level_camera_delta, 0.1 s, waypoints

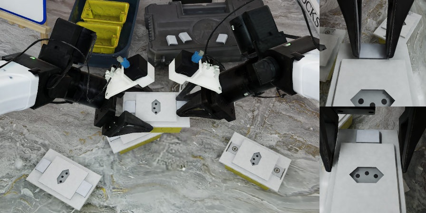R 48 595 382, -79 61 0, 0 1 100, 26. L -22 608 381, 86 52 -1, 0 -2 -100, 77. Camera 746, 1 84 54, 100 -1 0

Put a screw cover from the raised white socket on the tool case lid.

R500500500499499499474 L501498501501500499459
